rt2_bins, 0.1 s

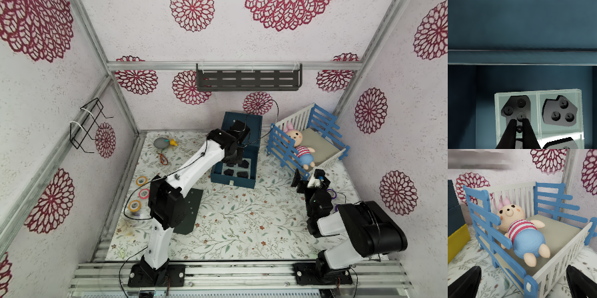R 357 -311 143, 99 -15 -4, -15 -99 -1, 94. L 401 26 195, 43 -10 -90, -19 -98 1, 6. Camera -116 62 882, 64 -1 -77, -1 -100 0

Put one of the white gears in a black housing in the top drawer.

0 128 128 128 128 128 128 0 128 128 126 129 129 128 255
